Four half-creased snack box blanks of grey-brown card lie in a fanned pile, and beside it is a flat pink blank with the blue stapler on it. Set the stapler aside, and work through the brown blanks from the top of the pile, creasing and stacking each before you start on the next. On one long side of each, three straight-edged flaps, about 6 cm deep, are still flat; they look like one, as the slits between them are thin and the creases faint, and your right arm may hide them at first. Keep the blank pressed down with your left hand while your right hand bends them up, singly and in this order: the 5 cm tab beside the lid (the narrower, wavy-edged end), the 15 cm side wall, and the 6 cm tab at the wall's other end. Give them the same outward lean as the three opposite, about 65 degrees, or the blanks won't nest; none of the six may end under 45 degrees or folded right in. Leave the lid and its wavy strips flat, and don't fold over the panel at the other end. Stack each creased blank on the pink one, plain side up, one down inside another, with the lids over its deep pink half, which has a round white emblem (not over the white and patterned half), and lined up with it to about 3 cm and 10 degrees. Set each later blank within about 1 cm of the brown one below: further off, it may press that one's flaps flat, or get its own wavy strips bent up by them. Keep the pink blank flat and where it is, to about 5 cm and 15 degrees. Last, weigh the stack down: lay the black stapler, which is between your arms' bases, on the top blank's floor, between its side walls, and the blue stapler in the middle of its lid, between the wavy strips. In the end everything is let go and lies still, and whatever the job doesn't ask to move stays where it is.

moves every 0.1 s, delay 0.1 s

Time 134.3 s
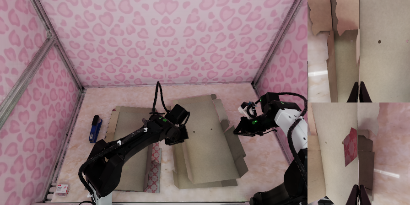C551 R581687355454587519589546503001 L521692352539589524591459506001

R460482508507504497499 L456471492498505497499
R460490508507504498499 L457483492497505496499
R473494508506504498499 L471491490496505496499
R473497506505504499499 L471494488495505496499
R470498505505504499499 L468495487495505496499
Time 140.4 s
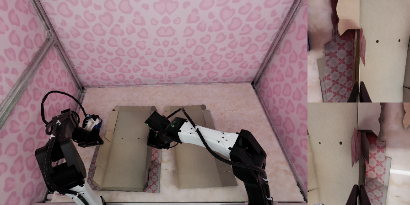C551 R487700349459589520590543491001 L426702353546588514589454498001

R499498501
R499498501
R499498501
R499498501
R498498501
R498502501 L500503500
R497505502 L499506501500501500499
R497506502 L499507501
R497505502 L499507501
R497504500 L499507499
R498503499 L499506498
R498502499501501501514 L499505498499501501514
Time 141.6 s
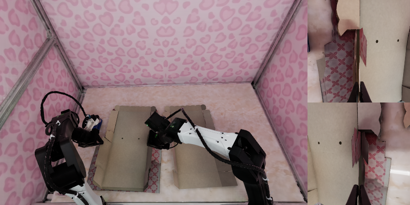C551 R487702349460589520590543491001 L426702353546587515588453498001

R498501500501501501507 L499504499499501501508
R498499501 L498504499
L496505500498498502500
R502501498 L495505500498497503500
R503502497 L495505500498497503500
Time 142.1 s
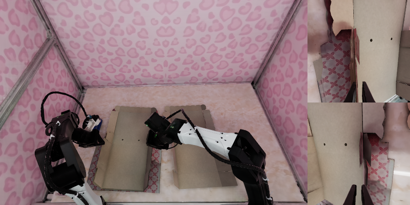C551 R485702349458588522589545490006 L427702352549586514587452494008

R503502497 L495505500498497503500
R503502497 L495504501498498503500
R502501497 L495504501499498503500
R502501497 L496503501
R502501498 L498502501
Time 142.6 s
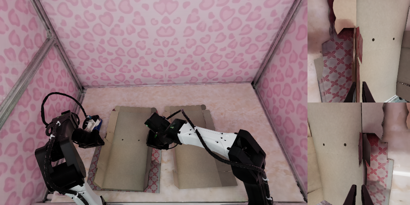C551 R486702349458588522589545490006 L426703352547587514588453497008

R502500499
R502499499499500499507 L500500500500500500506
R501498500500500500507 L500499500500501500506
R501488500500500500517 L500490500500501499515
R501478501500500501513 L499480500500501499512
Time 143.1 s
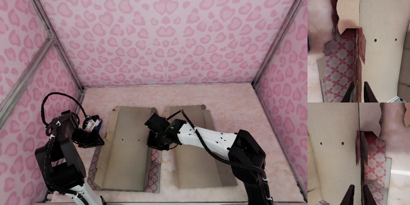C551 R486703349460589521590543489015 L426703352546588514589454498016

R504455501501500501513 L494457501500500500513
R505431503502500503507 L490437503501501500507
R504438504502500504500 L493448500
R505455502502500503500 L497471493
R506477499 L503492488496501497500
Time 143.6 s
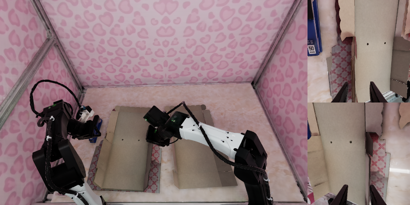C551 R487692349460589521590543489031 L423689356544588517590456496031

R504488499 L502496491497501498500
R502487502 L500496495
R500486504502499503500 L499496497
R498486504502499503500 L499496498
R497486503502499503500 L499496500
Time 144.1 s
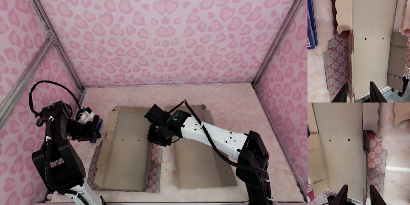C551 R489689347462590519591541489031 L424688353546588513589454498031

R498488502502500503500 L499496502
R499493501 L499496503
R500497500 L499498502
hold
R499503500
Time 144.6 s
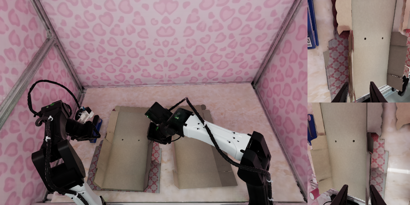C551 R488685348459589521590543490031 L423687353546588513589454497031

R499503500
R499503500
R499503500
R499503500
R499503500
R500503500
R500503499
R500504499
R501504499
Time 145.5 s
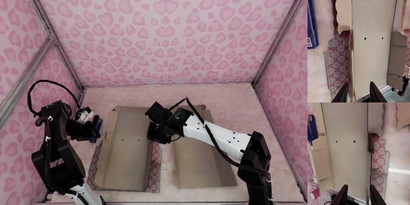C551 R488685348459588522589544491031 L423687353546588513589454497031

R501503499
R501502499
hold
hold
R511502503500499501507 L515501504503499504500
R522502506500498501507 L529503508506499508500
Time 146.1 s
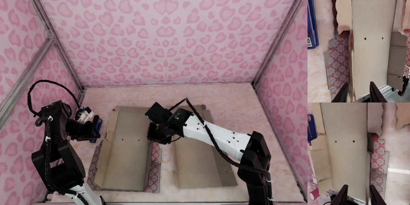C551 R488686348459589521589544490032 L423687353546588513589454497031

R526499508501498502500 L534502509507498510500
R526491509503498503507 L535497507507497511500
R523489507504496503507 L531498505505494510500
R525493506503496502500 L533501500502493509500
R517495504502496502500 L523502501501494507500
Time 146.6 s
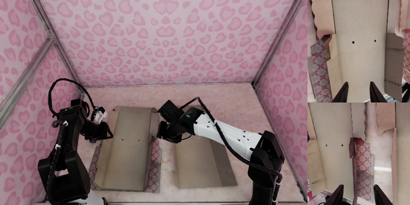C551 R499688351460589521590543489043 L438688353540590517591460492031

R520497504502496501507 L524501500501493508506
R522497504502496501507 L526501500502492508506
R527498504502495501500 L534502497501493509500
R520496504502496501500 L525499500502494507500
R519496504502496501507 L522500501503492507500
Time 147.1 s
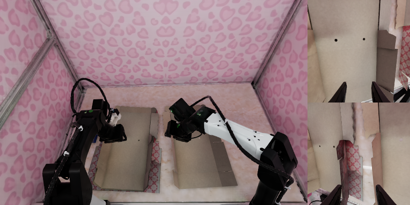C551 R509689353460589520590542490050 L453690350534593515594466494036

R521497504502495501507 L524501500502491508500
R527499503502495500500 L533501498502493509500
R520498503502496500500 L525499501503494507500
R520497504502496501507 L522499502504492507500
R521498503501495501507 L524500502504491508500
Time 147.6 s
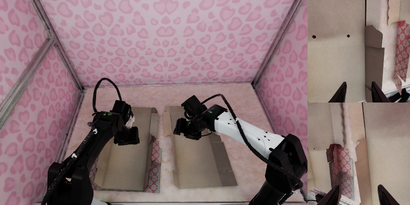C551 R520690356460589521590542491056 L467691347528595514596473494036

R527500502501495500500 L534500500504493509500
R521498502501496500500 L525500502503494507500
R520499501501496500507 L523500506503492507506
R522500501501495500507 L526498508504491507506
R527502500500495500500 L537497506505493508500
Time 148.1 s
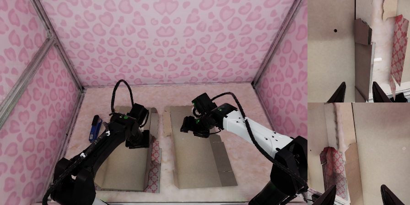C551 R529690358460589522590542493066 L478693344521597513598480497039

R532503503501495500507 L542497502504494508500
R531503503501495500507 L539498501504493509500
R529504501501494500500 L535499501503492510500
R528505502501494500505 L534499499503492511500
R528506502501494500505 L534499498503492511500
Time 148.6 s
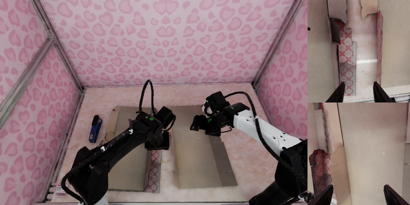C551 R543692361460589523591542495076 L498694342512598513599488497042

R526506502501494501500 L532499497503492511500
R525507502501494501500 L532499499503493510506
R523508502501494501500 L533499502504493509506
R522509503502494501500 L534499503505494508500
R515507502501494501500 L524499502505494507500
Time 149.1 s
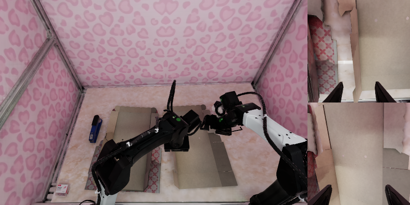C551 R556696364461589523591541497079 L516695340504599514600496500047

R515509503501494501506 L523505504506495505500
R516512503501494501506 L524511507507495503500
R521517504500495501500 L531517510508495500500
R516517502499495500500 L527514509507496500500
R519518506500495500500 L520521510508496498500
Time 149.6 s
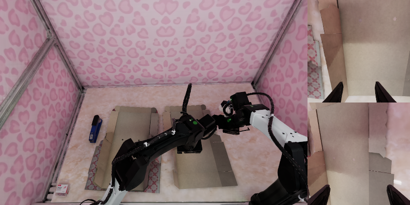C551 R566698366461588525591540500085 L528700340501599515600498502047

R523520510502495500500 L513526512508496497500
R522519510502495500500 L508527512508497497500
R509529509502496500500 L502531508506498500500
R492537508503495501500 L499532506505498501500
R486531504502495502500 L498524506505498502500
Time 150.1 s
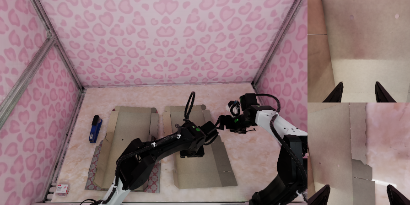C551 R575703370463588528592538501085 L531709340504598517600496503047

R486529498498496502500 L497520506505498502500
R487522495496498502500 L498516507505498502500
R487523490494498502500 L496516506505498502500
R488524487492499502500 L496514505504498503500
R492519490493499502500 L495515504504498504500
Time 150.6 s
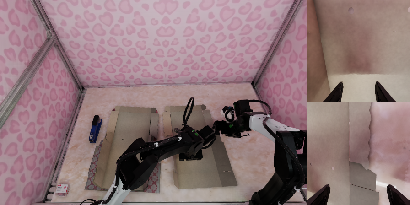C551 R572713369462588527592538505085 L530716340504598517600495503047

R494512494495500502500 L495515504503498504500
R495508496496500502500 L493517502503498505500
R495508495496500501500 L492517502503498505500
R495508495496500501500 L492516501503498505500
R495508494496499501500 L492514502503498505500
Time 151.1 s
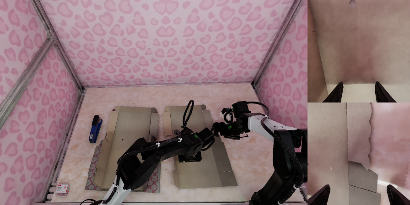C551 R571716368461589525592539504085 L529721339503599516600497503047

R496507495496499501500 L493514502503498505500
R497505496497500501500 L493513503503498505500
R498502497 L493511503503498505500
R498500498 L493511503503498505500
R499500498 L494511503503498505500
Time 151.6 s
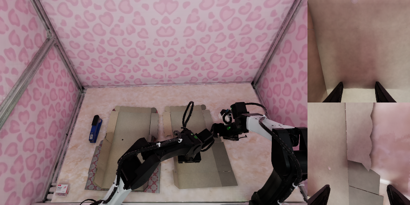C551 R570718367461589522592539503085 L529722339502599516600497503047

R499500498 L493511503503498505500
L493511503503498505500
L493511503503498505500
L494510502502499504500
L494511502502499504500
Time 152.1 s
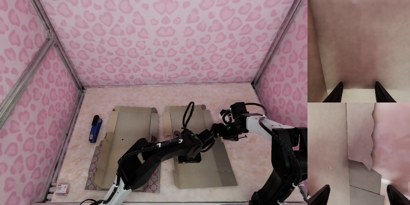C551 R569718367460589522592540503085 L529722339502598517600498503047

L494510502501499504500
L494511502501499504500
L494511502501499504500
R502502501500500495500 L495511502501499504500
R504503502501501490500 L497511501501499504500
R506505502501501485500 L498511501501499504500
R510505504501503481500 L500511500501499504500
R508506505502503479500 L499511501501499504500
R504506507503502479500 L498511502501499504500
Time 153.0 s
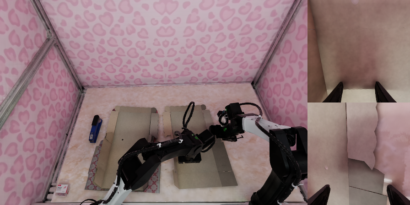C551 R568719365470593520595530504085 L529722339501598518600498503047

R499504508503502485500 L498511502501499503500
R498503509503502492500 L498511502501499503500
R498501509502503496500 L498511502501499503500
R496501509502502498500 L498511502501499503500
R494501507 L498511502501499503500
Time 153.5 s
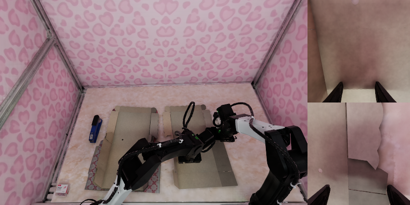C551 R567721365482596521598517505085 L529722339501598518600499503047

R493500506501501499500 L498511502501499503500
R493497505500501500500 L498511502501499503500
R495494504 L498511502501499503500
R495490503499500502500 L498511502501499503500
R495487504500500503500 L498511502501499503500
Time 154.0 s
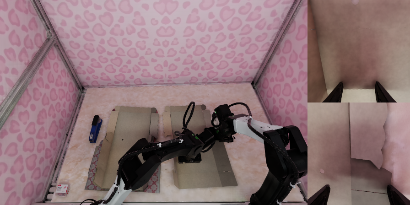C551 R565721364484596520599516504085 L529722339501598518600499503047

R495485504500500503500 L498511502501499503500
R495484505501500504500 L498511502501499503500
R495482506501500505500 L498511502501499503500
R494481508502500506500 L498511502501499503500
R494479509503500506500 L498511502501499503500
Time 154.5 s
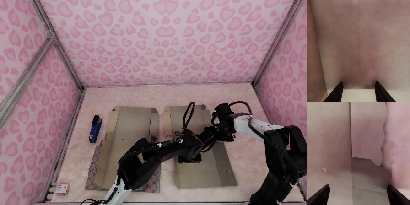C551 R565720364483597519599516503085 L529722339501598518600499503047

R494480509504500505500 L498511502501499503500
R494481509504500505500 L498511502501499503500
R494482509504500504500 L498511502501499503500
R494482509504500504500 L498511502501499503500
R494482509504500504500 L498511502501499503500
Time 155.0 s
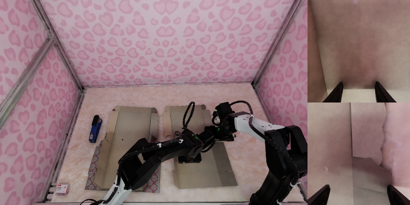C551 R565719364482597518598518503085 L529722339501598518600499503047

R494483509505500504500 L498511502501499503500
R494484509505500504500 L498511502501499503500
R495488509504500503500 L498511502501499503500
R496493509504499502500 L498511502501499503500
R497497508503499502500 L498511502501499503500
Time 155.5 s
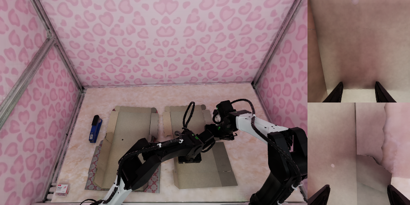C551 R564715365480596519598520502085 L529722339501598518600499503047

R498498508504499501500 L498511502501499503500
R498499508504499501500 L498511502501499503500
R498499507504499501500 L498511502501499503500
R499499507503499500500 L499512502501499503500
R499500505 L499511501
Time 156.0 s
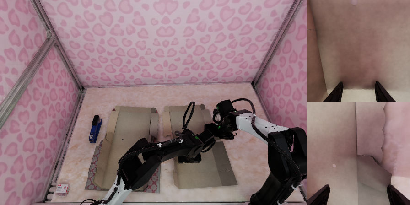C551 R564715365478595520598522503085 L529722339500598518600499504047

R500500503 L499512501
R501500503 L499512501
R505499504501499504500 L499512501
R509499504501499507500 L499511501
R510499503500498510500 L499512501
R512502495497499507500 L499512501
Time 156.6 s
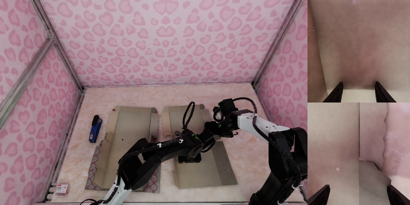C551 R563714368473593524596526505085 L529722339500598519600499504047

R510508487493499505500 L499512501
R509513483491499505500 L499512501
R510518481490500505500 L499512501
R511521479489501505500 L499512501
R509523477488501503500 L499512501
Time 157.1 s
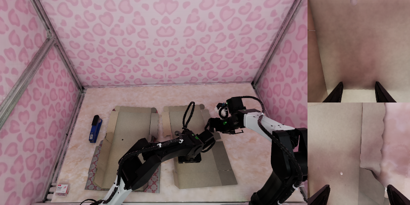C551 R565710373461587530592538510085 L529722339500598519600499504047

R507525474487501501500 L499512501
R506526473486501499500 L499512501
R507525473486501498500 L499512501
R508525473486502497500 L499512501
R509525473486502497500 L499512501
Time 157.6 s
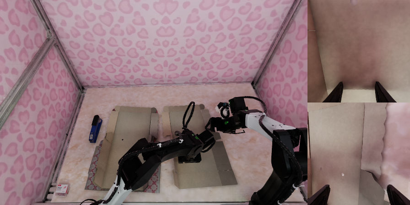C551 R565711374457585530590541511085 L529722339500598519600499504047

R508522475487502497500 L499512501
R507515480489502497500 L499512501
R505508487493501498500 L499512501
R504504492496501498500 L499512501
R503502496 L499512501
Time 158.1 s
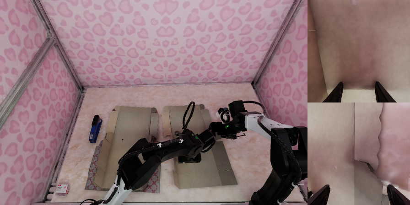C551 R567716368458588522591541506085 L529722339500598519600499504047

R502501498 L499512501
L499512501
L499512501
L499512501
L499512501
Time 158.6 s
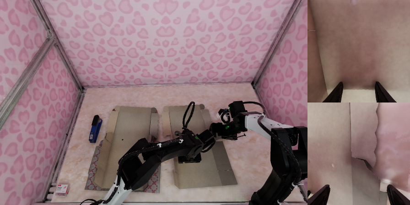C551 R567716367460589520591540505085 L529722339500598519600499504047

R493499501 L499512501
R487499500 L499512501
R483495500500500502500 L499512501
R479491501501500503500 L499512501
R482484502501501505500 L499512501
R484477504502501506500 L499512501
R484471505502501507500 L499512501
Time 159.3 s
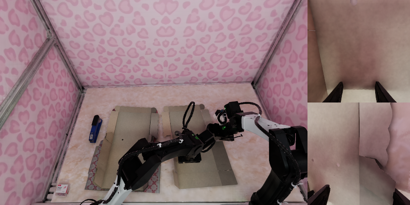C551 R563717366459590518591541504085 L529722339500598519600499504047

R480466506504500509500 L499512501
R476464507505499509500 L499512501
R473465507505499510500 L499512501
R475469507504499509500 L499512501
R480473506504499507500 L499512501
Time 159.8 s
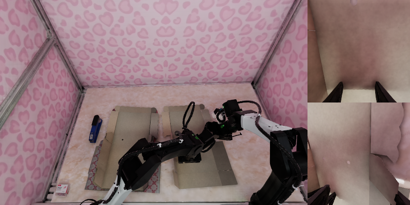C551 R559712365456588517590544502085 L529722339500598519600499504047

R485476506504499506500 L499512501
R487478507505499505500 L499512501
R489479507505499505500 L499512501
R490479507505499505500 L499512501
R504481502504499504500 L499512501
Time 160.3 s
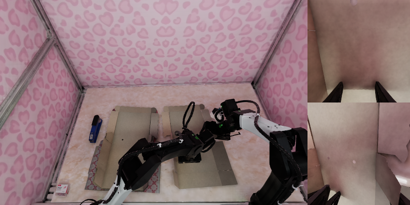C551 R557711365455588516589546501085 L529722339500598519600499504047

R518483496502499503500 L499512501
R520485494502499502500 L499512501
R526491485502498500500 L499512501
R525496475502497498500 L499512501
R528499466501496497500 L499512501
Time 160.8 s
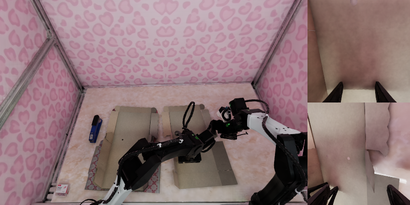C551 R564708364455587519589546499085 L529722339500598519600499504047

R521499474501496497500 L499512501
R520501474504497496500 L499512501
R519505471505496495500 L499512501
R520507468506497494500 L499512501
R511510480508498495500 L499512501
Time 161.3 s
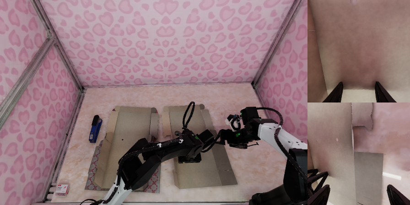C551 R573708351457588520590543502085 L529722339500598519600499504047

R501514490508498496500 L499512501
R496516497507498498500 L499512501
R495514501505498498500 L499512501
R496510502503499499500 L499512501
R497508502 L499512501
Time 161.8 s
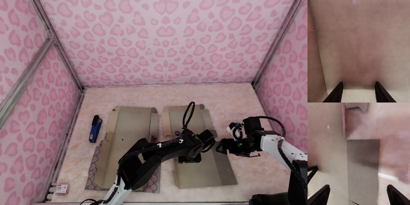C551 R574713345459588522591541505085 L529722339500598519600499504047

R498509499500500499500 L499512501
R498510497498500499500 L499512500
R498511496 L499512501
R498513495497500499500 L499512501
R498512495 L499512501
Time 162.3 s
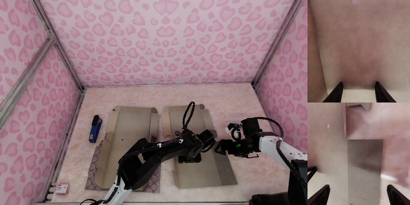C551 R572715344459588522591541506085 L529722339500598519600499504047

R499509497 L499512500
R500507499 L499512500
R500506500 L499512501
R500506499 L499512501
R501506499 L499512501
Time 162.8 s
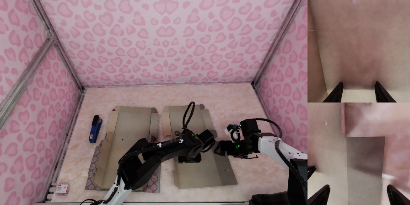C551 R572716344459589521591541506085 L529722339500598519600499504047

R501505499 L499512501
R501503500 L499511501
L499512501
L499512501
L499512501
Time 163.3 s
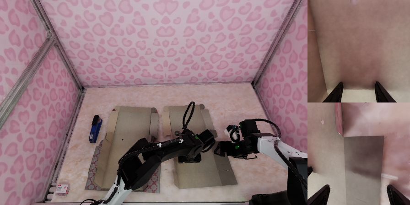C551 R572717343460589521591540505085 L529722339500598519600499504047

L499511501
R502503501500501493500 L499512500
R505506502501502486500 L499512501
R504507503502502482500 L499512501
R504507504503503481500 L499512501
R501506503503503484500 L499512501
